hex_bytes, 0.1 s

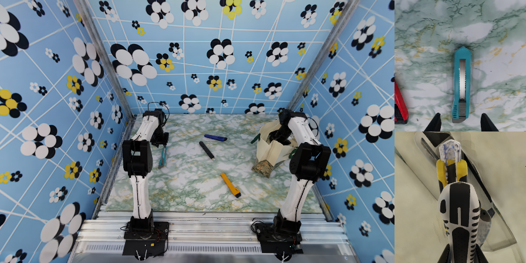R 444 776 525, -4 100 0, 42 2 -91, 21. L -211 796 546, 0 100 -1, 100 0 -2, 39. Camera 885, 0 77 64, 100 0 0

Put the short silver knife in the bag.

7F38108427FC7D679FE5E8008008008008008008FF
